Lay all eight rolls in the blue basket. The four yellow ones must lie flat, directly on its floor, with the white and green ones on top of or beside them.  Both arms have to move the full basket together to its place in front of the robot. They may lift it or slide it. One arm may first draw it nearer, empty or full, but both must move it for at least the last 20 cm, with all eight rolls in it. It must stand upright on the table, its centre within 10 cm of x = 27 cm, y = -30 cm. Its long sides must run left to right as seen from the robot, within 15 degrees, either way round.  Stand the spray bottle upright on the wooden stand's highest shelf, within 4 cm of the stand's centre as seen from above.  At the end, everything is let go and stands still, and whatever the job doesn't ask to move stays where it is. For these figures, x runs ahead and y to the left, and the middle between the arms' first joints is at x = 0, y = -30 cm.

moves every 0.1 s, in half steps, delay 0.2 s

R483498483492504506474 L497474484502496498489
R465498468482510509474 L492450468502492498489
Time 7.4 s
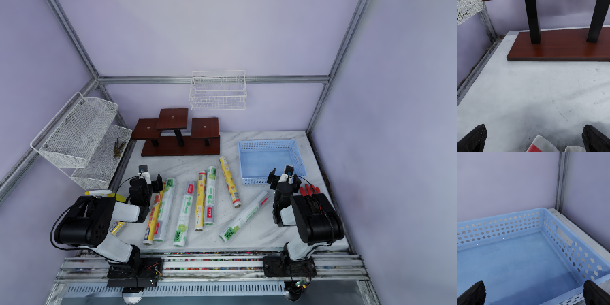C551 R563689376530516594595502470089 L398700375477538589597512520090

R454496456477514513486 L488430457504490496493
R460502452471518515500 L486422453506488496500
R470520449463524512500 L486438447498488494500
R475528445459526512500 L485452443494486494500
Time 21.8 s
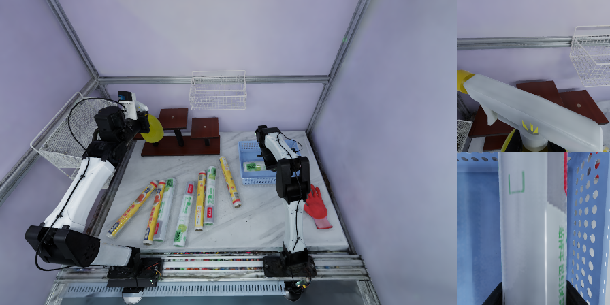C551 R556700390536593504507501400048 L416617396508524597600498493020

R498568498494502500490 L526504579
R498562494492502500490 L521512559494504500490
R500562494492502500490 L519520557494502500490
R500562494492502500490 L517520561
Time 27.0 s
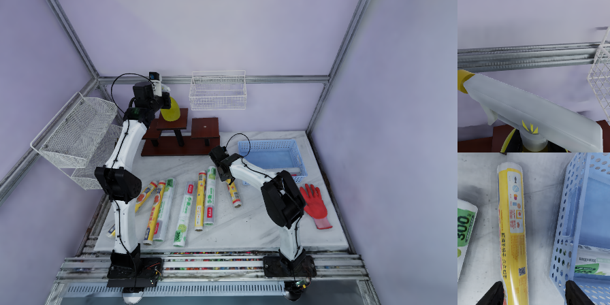C551 R499696379511585552593474524056 L424627441511529595599498489020

R482502503500492506500
R484502503500494506500
R484500503500494508500
R484500503500494508500
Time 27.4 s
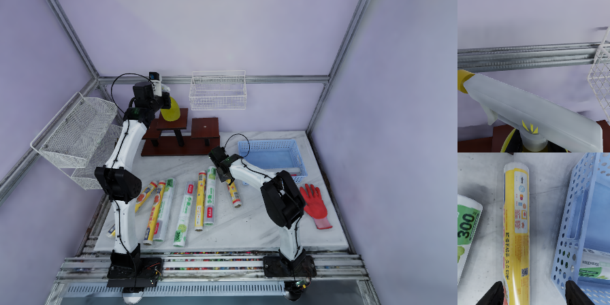C551 R498697379509585552592473527056 L424627441511529595599498489020

R486500503500496506500
R492500502
R496500502
hold
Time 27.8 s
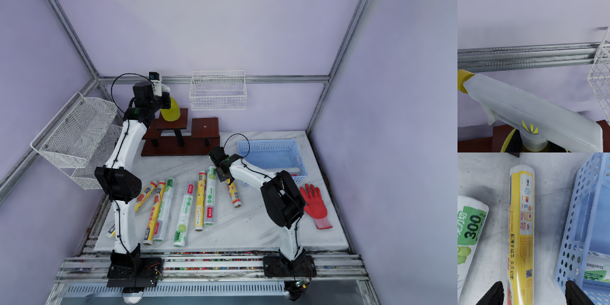C551 R497697379506585552593476529056 L424627441511529595599498489020

hold
hold
hold
R500532500492504502500 L500506502
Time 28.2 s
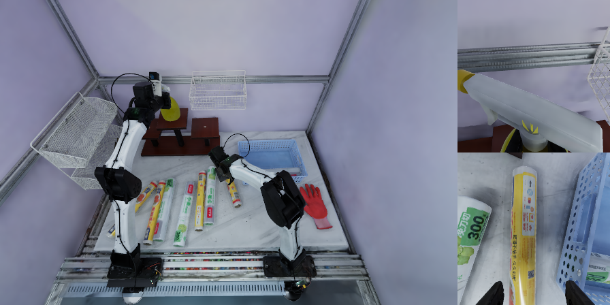C551 R496697380505585552593476529056 L424627441511529595599498489020

R498562498482508505500 L500512504
R498572496480508505500 L500512504
R498582496478510505500 L500508504
R500576500480510507500 L498506504
R502574504482510505500 L498506502
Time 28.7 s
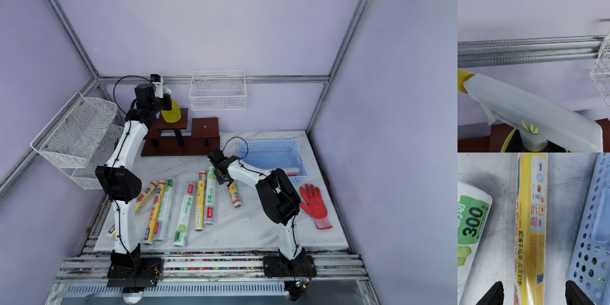C551 R495705378505589545593479531056 L424630442511530595599498489020

R502574504486510503500 L498504496
R500548504492508502500 L498504494494500502540
R498520506496506504500 L498504492494500502540
R500506506 L498504492494500502540
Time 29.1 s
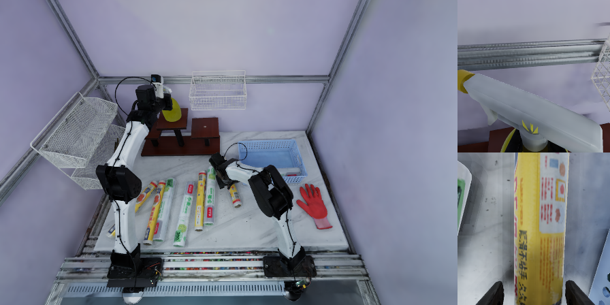C551 R496717377506593536594482530056 L424630444511527596599498489024

R502506506 L498502494496500502523
R504506506 L498500494496500500517
R504506506 L498496496498500500507
R506506504 L498492496
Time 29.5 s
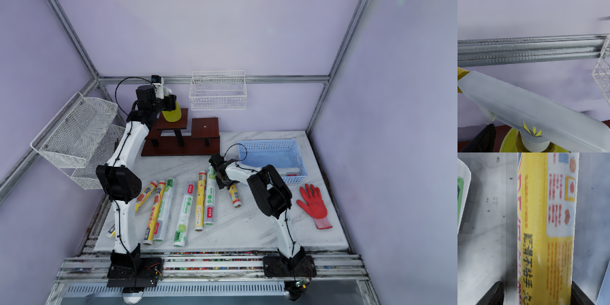C551 R495718378505593536594483530056 L424632443511530595599498489076

R504506502 L498490498
R504504498 L498496500
R504504498498500498460
R504504496498500498460
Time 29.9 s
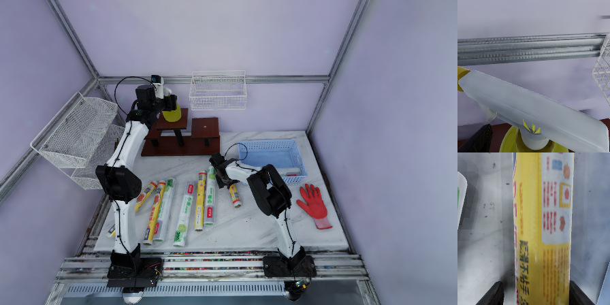C551 R495718379505593536595484528056 L424631443511530595599498489080

R502502496500500498464
R502502496500500498464
R502502496500500498464
R502472496
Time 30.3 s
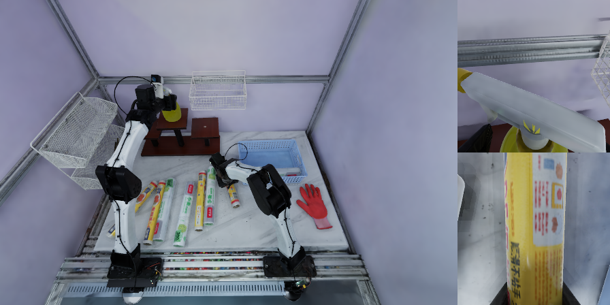C551 R495718379505593536595484528037 L424631442511530595599498489080

R504442496
R502428500
R500404502
R498384504508500502490
R496368506510500504490
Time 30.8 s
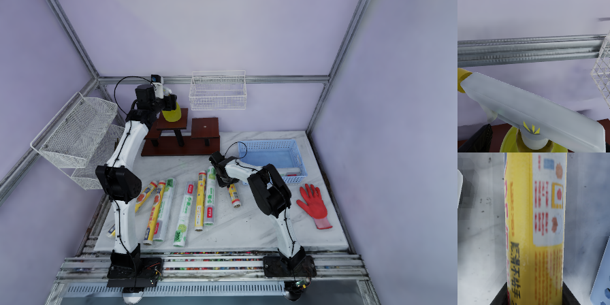C551 R496716378508594532594483528037 L424631442511530595599498489080

R498356506512500507490 L499496486
R500354504512500507490 L497492472
R504362500510500504490 L496486460
R504396496508500502490 L495464436
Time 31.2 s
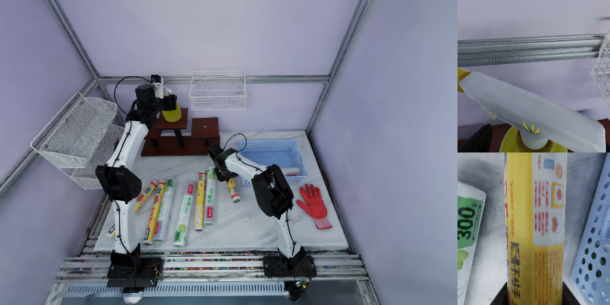C551 R495703379507594533595483528037 L424632442511531594599498489080

R506428492508500502490 L492442418510500500500
R508450492506500502490 L491442426512500499500
R508454496508500502490 L491448426510498500500
R504454498510500504490 L492472424506498500500
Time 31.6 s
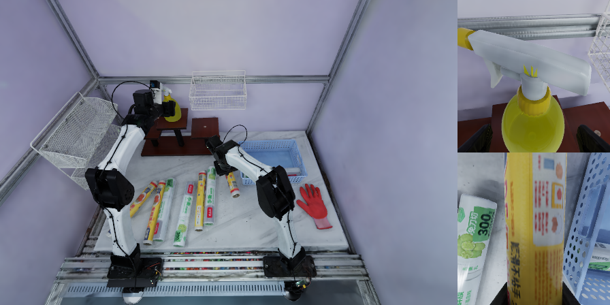C551 R495694379507594533595484528037 L423633433511535593599498489080

R500452502512500505490 L490500413496498502500
R500456504512500505490 L489502433
R502470504508500502490 L491506436494498502500
R500488502 L489524431486498501500
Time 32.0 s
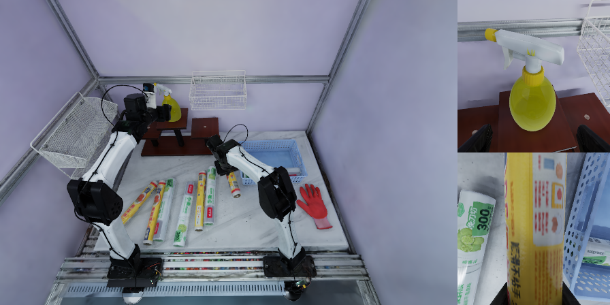C551 R496690379506594534595484528037 L422629421511535593599498489080

L488548421478498503500
R498504502 L489542435480498503500
R498504502 L489546433478498503500
R496504502 L485552429476498503500
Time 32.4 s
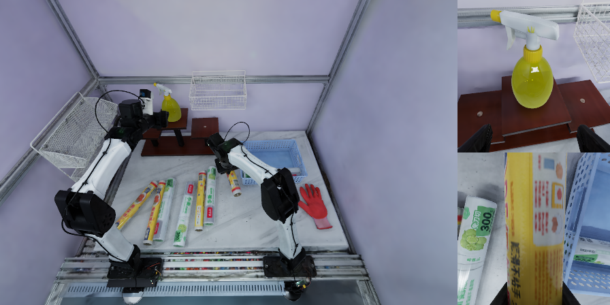C551 R496687379506593537595484527037 L421632411511540591599498489080

R498504500 L482566417470498505500
R498504502 L485552431476498503500
R498504502 L481552431480502503500
R498504502 L475560429482504505500
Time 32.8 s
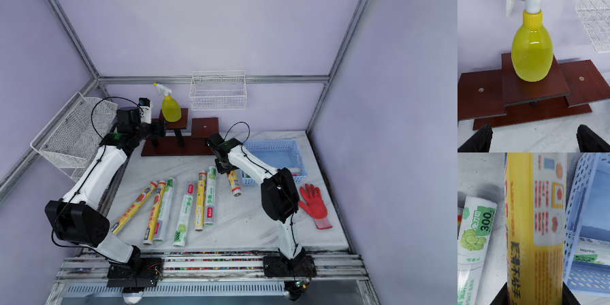C551 R496687379506593537595483527037 L420638401510549587599498489080

R498504500 L470572420480508505500
R498504500 L479552437486508505500
R498504500 L479548441488512505475
R498504500 L477552439490514506475
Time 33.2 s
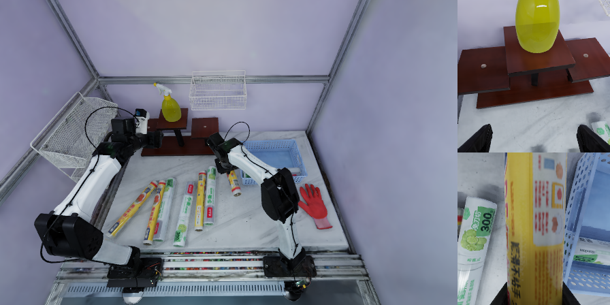C551 R496687379506593537595484527037 L416645391510556582599497489080

R498504500 L469566430486514505486
R498504500 L477552443490512506500
R498504500 L483548445490514506500
R498504500 L481554441490516506500
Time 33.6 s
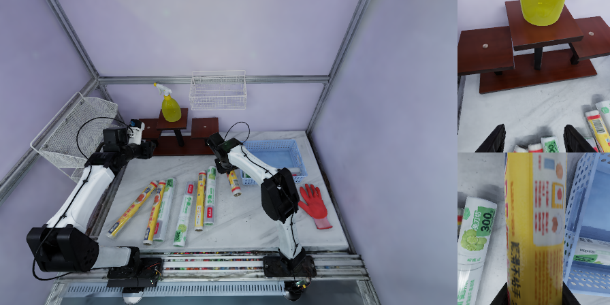C551 R496687379506593537595484527037 L411652383512561579599498486056

R500504500 L473568431488518505500
R500504502 L479556441490514504500
R500504502 L485554441490516504500
L485556439490518504500
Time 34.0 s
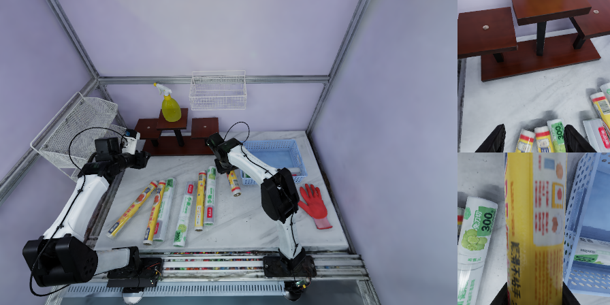C551 R496687379506593537595484527037 L405659375514564576598498482056

L479568429486520505500
L483558441488516503500
L489558441488518503500
L487562435488520503500
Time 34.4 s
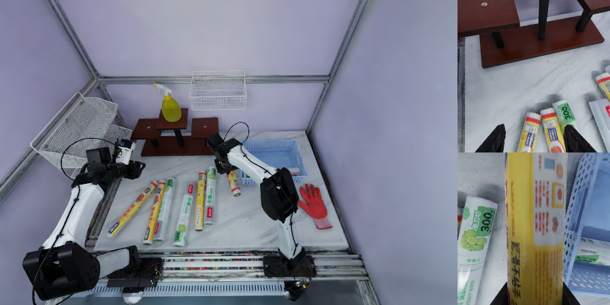C551 R496688379506593537595483527037 L400666367517567572598499479056

L483570425486522503500
L489558437488518501500
L495558438488520501500
L493560436488522501500
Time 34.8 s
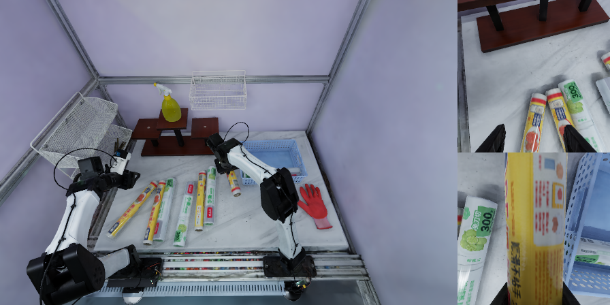C551 R496688379506593537595483527037 L394673359518571569597500475056

L487570425486522499500
L493558438488518499500
L499560436488522499500
L499562434488522497500
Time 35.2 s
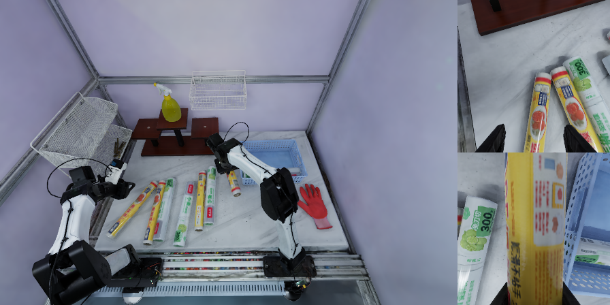C551 R496688379506593537595483527037 L388680351519574565596500471056

L493568428486522497500
L501562438486520495500
L511558446486520493500
L514550451488520493500
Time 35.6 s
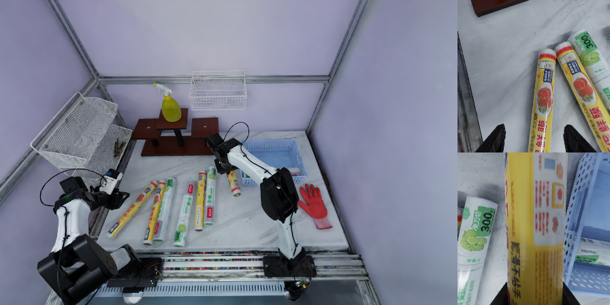C551 R496688379506593537595483527037 L383686343520577561594502467056

L514548453490516492500
L514544457490514492500
L520540463492514490500
L521534469492512490500
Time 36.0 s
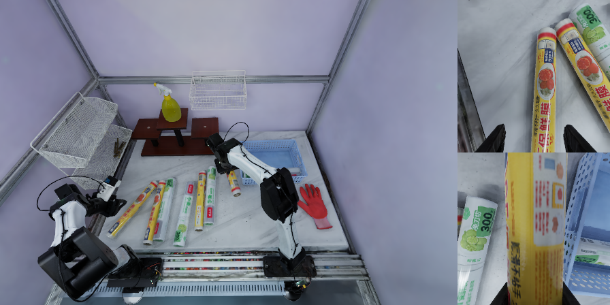C551 R496688379506593537595483527037 L380691338521579557592503462056

L523532469493510488500
L523530471493510488500
L525532469493510486500
L525530471493508486500
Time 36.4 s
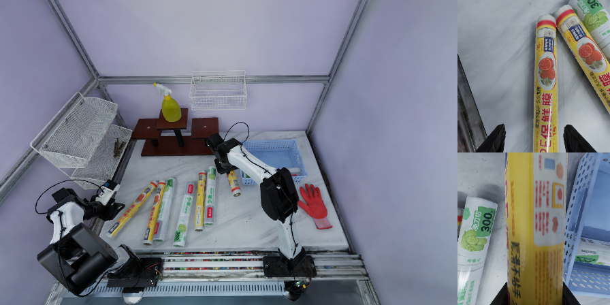C551 R496688379506593537595483527037 L379694335522580555591503459056

L529526475493508486500
L531522479495506486500
L533520482495506486500
L531518483495504486500
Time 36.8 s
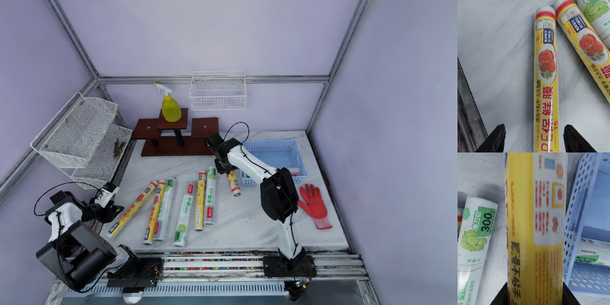C551 R496688379506593537595483527037 L378695333523581554590503457056

L531518483495504486500
L531518483495504486500
L527514485495502486500
L518508491496502490500
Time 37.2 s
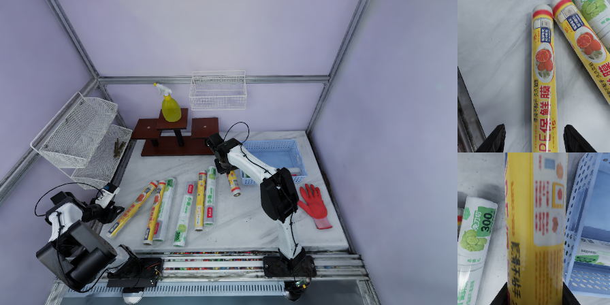C551 R496688379506593537595483527037 L379696333524581553590502456056

L510502496
L504502498
hold
hold
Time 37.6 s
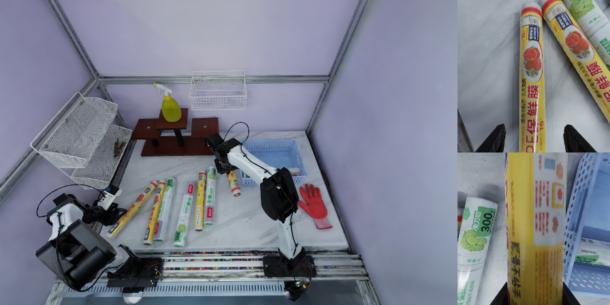C551 R496688379506593537595483527037 L381697331529581551589497455056

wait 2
R516498507502516502490
R533498514502532504490
R547496518504544506490
R559496525504552506490
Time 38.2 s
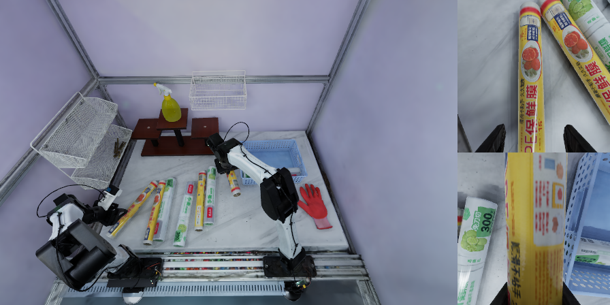C551 R496688379506593537595484525037 L382698331529581551589496455056

R563496523504556506490
R561496519504558504490
R559498517502558504490
R559500515502558504490
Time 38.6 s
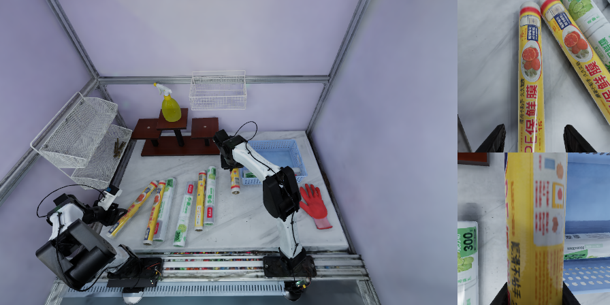C551 R503687384510592537599488502037 L382698331529581551589496455056

R563506515500558502490
R565508513500558502490
R565508513500558502490
R565506513500558502490
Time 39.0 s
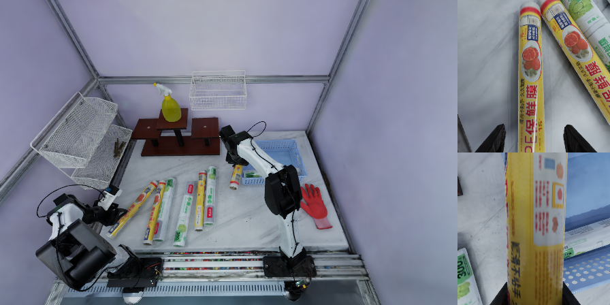C551 R511685388516592536596493475037 L382698331529581551589496455056

R564506511498558502490
R564506511498558502490
R566508507498558502490
R566510505496558500490
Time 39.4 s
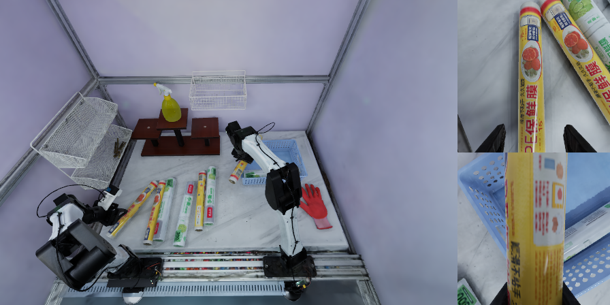C551 R519684393521592534586499449037 L382698331529581551589496455056

R566512505496558500490
R564512505496558500490
R566516501496558500490
R568516501496558500490
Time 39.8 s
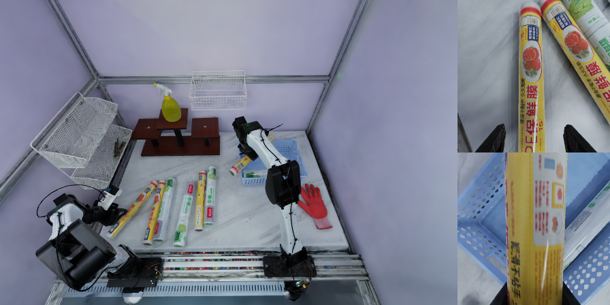C551 R528684398525592529569504428037 L382698331529581551589496455056

R572518503498558500490
R574520505500558502490
R576522506502556502490
R576524506504556502490
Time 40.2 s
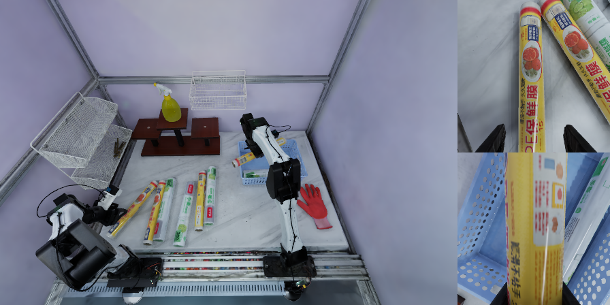C551 R537685402528593524546509412037 L382698331529581551589496455056

R572526507504556502490
R570528511504556502490
R548532504502540500490
R528534491496524498490
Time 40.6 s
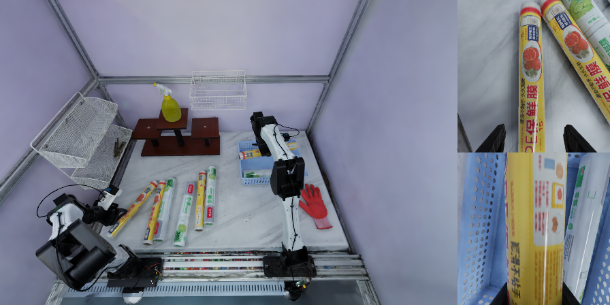C551 R548687405531593521520515403037 L382698331529581551589496455056

R513556483488512495490
R507580484484506493490
R505576484484504493490
R507592484480502491490
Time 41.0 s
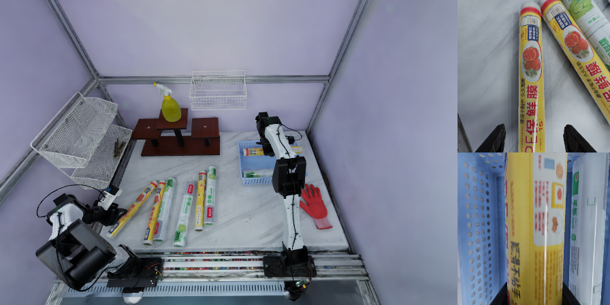C551 R553691407531593518507517402037 L382698331529581551589496455056

R507596484480502491490
R507584484482502491490
R507582482482502491490
R507578482484502493490
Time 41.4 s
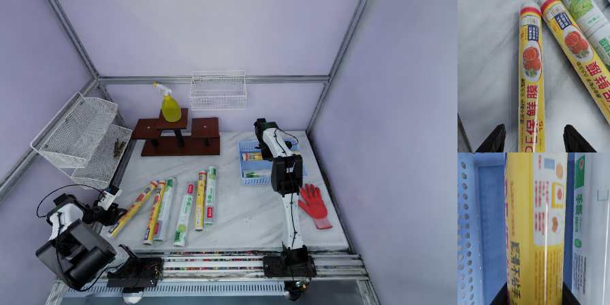C551 R553702407532594513506511401037 L382698331529581551589496455056

R507568468482500493490
R508564454480500493490
R509546436478500493490
R507528428480500493490
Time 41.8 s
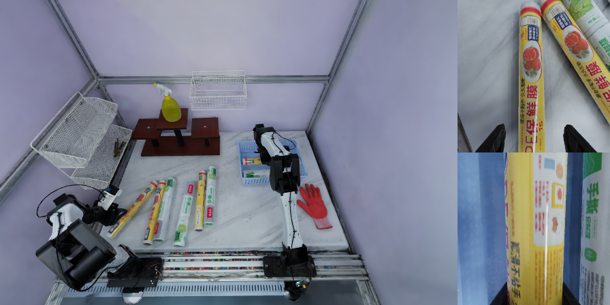C551 R553712406533594509506507400037 L382698331529581551589496455056

R507506444486500493514
R506492456488500495510
R505492468490500496509
R503492470490500496500
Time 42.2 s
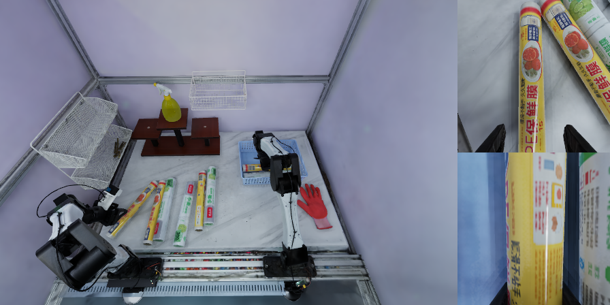C551 R554717400534594503506501400043 L382698331529581551589496455056

R505492472490500496500
R503492470490500496500
R503454474496500494500
R503416480504500494500
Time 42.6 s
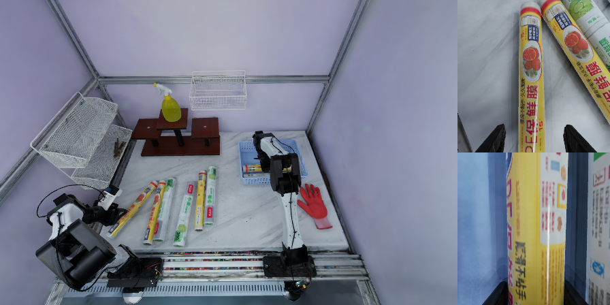C551 R554718399534594502506500400047 L382698331529581551589496455056

R502376490512500495500
R504356496516500495500
R521370479514500499500
R538392458510500504500
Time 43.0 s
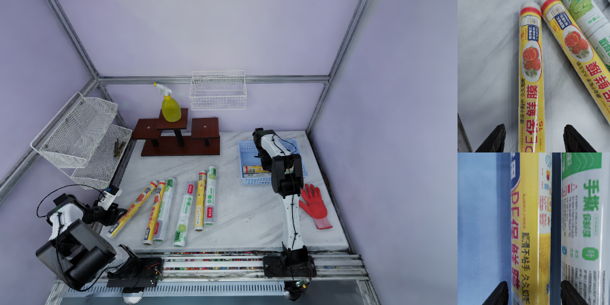C551 R554706397536593504506502400047 L382698331529581551589496455056

R553444434501500512489
R561486433495498518489
R555518444493498520494
R531524471497494518500
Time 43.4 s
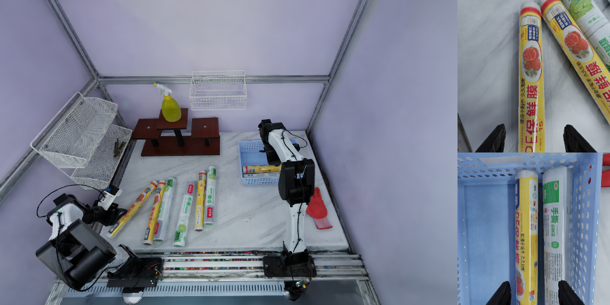C551 R559689390534594510505509400040 L382698331529581551589496455056

R517520485501492518500
R510512490503492518500
R512506491505492516500
R514504493505494514500
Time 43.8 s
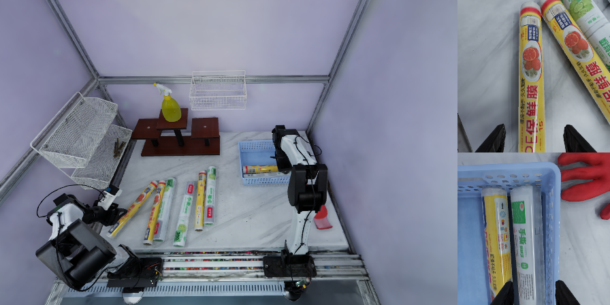C551 R567692381528596504504503400037 L382698331529581551589496455056

R512506497505496512500
R508506500504496510500
R506506500504496510500
R508506498504496510500
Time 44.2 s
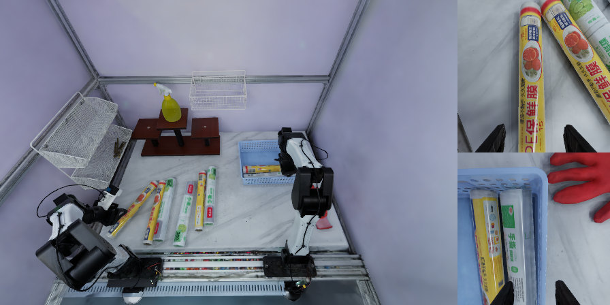C551 R569693378523597505505504400037 L382698331529581551589496455056

R508506496504496510500
R508502500504496508500
R502502506506496506500
R500502510506496506500
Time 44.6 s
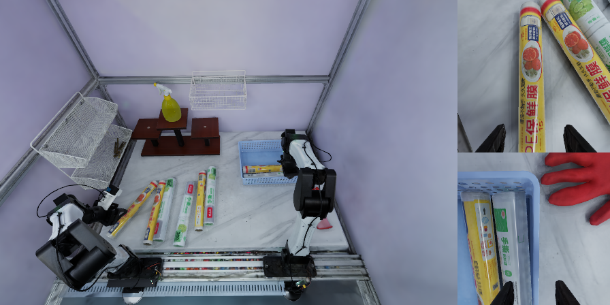C551 R571694376520598504505503400037 L382698331529581551589496455056

R498502510504498506500
R498500510504498504500
R500500510504498504500
R500500510
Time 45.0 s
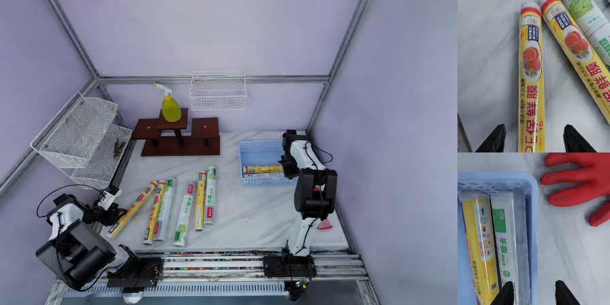C551 R571694376519598504506503400037 L382698331529581551589496455056

R502500508
R500500506
hold
hold
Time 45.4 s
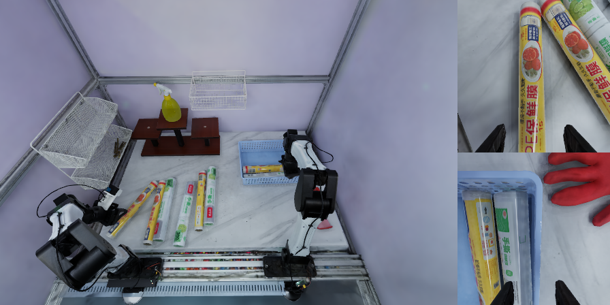C551 R571694376517598506507505400037 L382698331529581551589496455056

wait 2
R502524500500500500494 L500476500
R502548500500500500494 L500452500
R502572498 L500476502
R504586496 L500512502
